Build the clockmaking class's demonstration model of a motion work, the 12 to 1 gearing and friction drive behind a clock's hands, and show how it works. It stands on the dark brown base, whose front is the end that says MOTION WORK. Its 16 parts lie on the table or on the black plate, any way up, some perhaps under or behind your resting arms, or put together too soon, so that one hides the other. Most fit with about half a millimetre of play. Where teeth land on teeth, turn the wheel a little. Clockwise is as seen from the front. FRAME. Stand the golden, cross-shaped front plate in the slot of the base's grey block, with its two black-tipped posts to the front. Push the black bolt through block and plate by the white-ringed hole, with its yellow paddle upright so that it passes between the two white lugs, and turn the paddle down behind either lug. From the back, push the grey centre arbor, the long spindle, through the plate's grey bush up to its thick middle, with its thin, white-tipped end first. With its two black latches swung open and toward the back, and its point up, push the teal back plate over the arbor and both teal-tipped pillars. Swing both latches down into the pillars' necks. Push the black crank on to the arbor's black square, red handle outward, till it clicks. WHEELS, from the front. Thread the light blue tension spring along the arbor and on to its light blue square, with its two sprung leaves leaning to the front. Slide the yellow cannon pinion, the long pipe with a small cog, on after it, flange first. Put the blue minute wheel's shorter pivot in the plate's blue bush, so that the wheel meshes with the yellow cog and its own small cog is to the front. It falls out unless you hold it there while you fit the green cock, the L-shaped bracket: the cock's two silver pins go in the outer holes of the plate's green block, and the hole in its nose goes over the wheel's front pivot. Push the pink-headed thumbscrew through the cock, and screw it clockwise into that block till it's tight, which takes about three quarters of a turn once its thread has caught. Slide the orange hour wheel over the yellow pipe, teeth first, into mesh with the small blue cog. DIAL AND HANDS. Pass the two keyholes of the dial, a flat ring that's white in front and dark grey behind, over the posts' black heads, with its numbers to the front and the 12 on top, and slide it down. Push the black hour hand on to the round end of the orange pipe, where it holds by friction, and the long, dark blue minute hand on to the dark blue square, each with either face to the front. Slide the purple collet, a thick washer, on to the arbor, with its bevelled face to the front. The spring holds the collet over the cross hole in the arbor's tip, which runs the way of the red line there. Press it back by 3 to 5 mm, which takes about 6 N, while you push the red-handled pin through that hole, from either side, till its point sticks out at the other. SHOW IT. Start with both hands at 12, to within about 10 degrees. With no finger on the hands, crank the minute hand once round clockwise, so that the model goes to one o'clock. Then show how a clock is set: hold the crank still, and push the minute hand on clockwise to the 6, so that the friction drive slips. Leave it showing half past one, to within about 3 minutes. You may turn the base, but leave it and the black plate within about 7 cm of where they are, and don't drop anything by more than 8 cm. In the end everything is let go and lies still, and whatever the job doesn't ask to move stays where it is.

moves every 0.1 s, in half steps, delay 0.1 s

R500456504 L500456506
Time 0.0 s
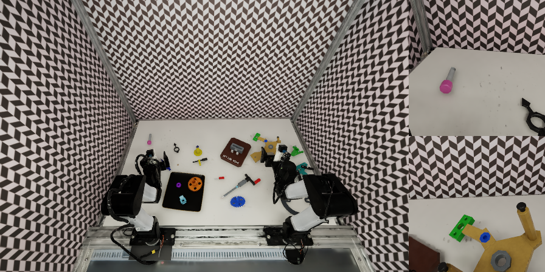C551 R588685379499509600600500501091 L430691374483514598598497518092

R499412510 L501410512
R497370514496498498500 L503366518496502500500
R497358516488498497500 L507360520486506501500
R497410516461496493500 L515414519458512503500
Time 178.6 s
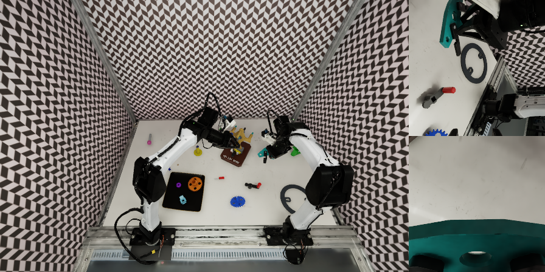C551 R583684366497599513589497545021 L534653357587549490540420455024

R423460493516508523490 L496506500
R423462489514510525490 L496504500
R411458482514508527490 L496504500
R425464487512508525490
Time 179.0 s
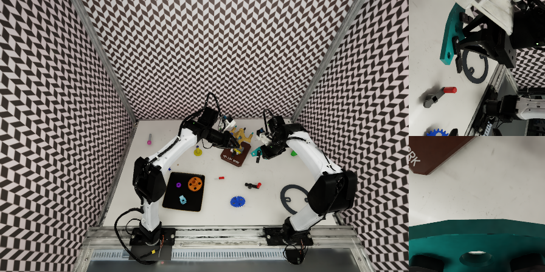C551 R574680363490598516590502543021 L534653358586549490540420455024

R427462483510508527490
R424462479508508528490
R416458472508506530490
R426460475508504528490
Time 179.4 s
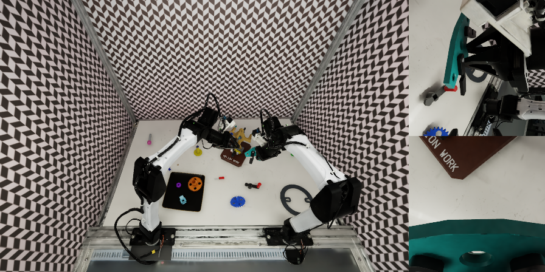C551 R562675358481596519591510541021 L534654357586550490541420456024

R438464476508506526490
R447470482506506524490
R449472482506504522490
R453472487506504522490
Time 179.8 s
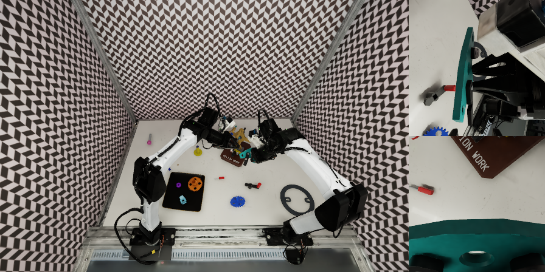C551 R556671353474594520590517539021 L534654357586550490541420456024

R459476489505502520490
R463478493505502518490
R466478494507500516490
R466478496507500516490
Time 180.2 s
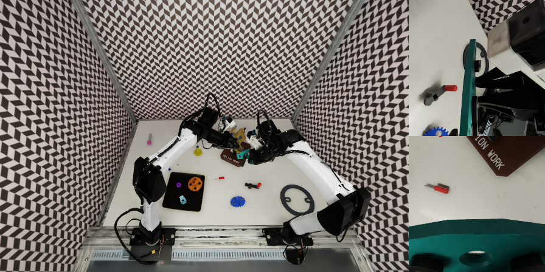C551 R553670351471594520590520538021 L534654357586550490541420456024

R468478496507500516490
R468478496507500516490
R470480500507500516490
R474482502507500514490
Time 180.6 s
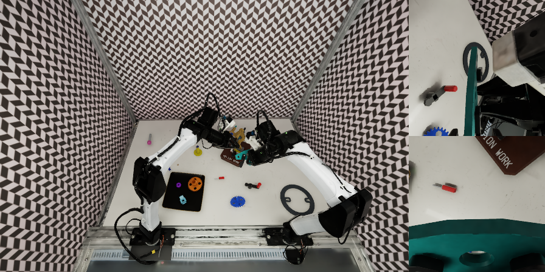C551 R550669349468593519590523537021 L534653357586550490541420456024

R478484506507500512490
R478486508509498511490
R478486508509498511490
R480486507509498511490
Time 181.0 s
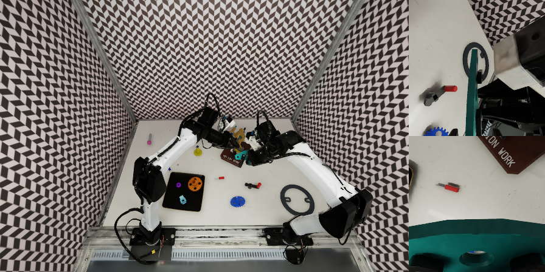C551 R550669348467593519590524536021 L534653357586550490541420456024

R483484509509498509490
R487488511509498507490
R491494509504498504490
R494496506
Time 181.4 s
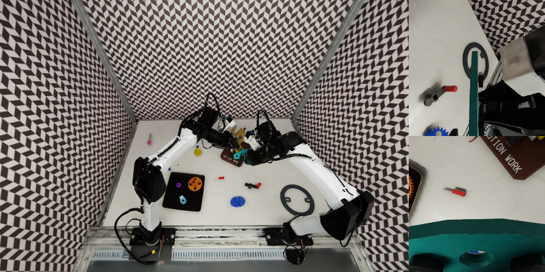C551 R548667349464590522589526538021 L534653357586550490541420456024

hold
hold
hold
L516506501500498498500
L530512504
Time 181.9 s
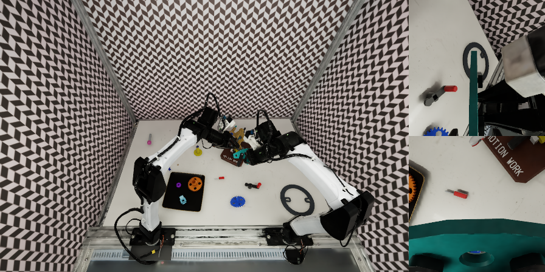C551 R547667349463590522588527538021 L534653358586550490541420456024

L530514504
L534522502
L538530499
L540538499
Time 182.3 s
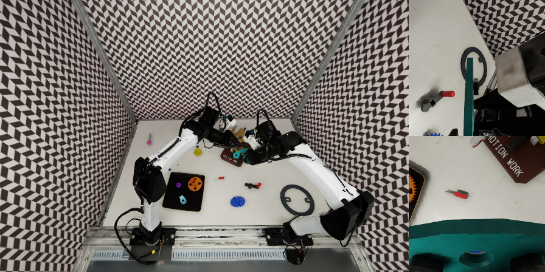C551 R547666349463590523588527538021 L536652358587548492540420456024

L532538502
R502504498 L526538500
R502502498 L524538500
L526540496494500502500
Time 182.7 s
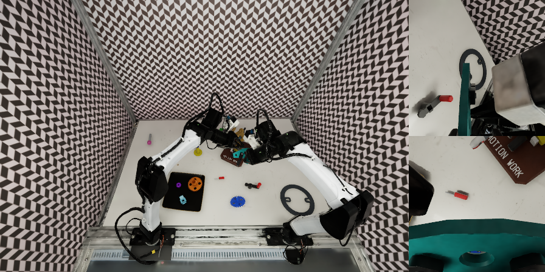C551 R547666350463590522588527538021 L539653358587548492540420455024

L526546494494502504500
L526552494492502505500
L524550494492502505500
L518546497494502504500
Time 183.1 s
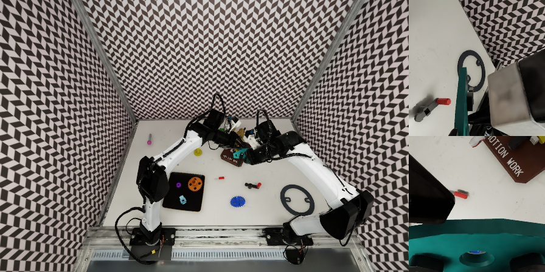C551 R547667349463590522588527538021 L541654358588547492539419456024

L516540497494502504500
L514538495494502504500
L512538495494502504500
L512538495494502504500
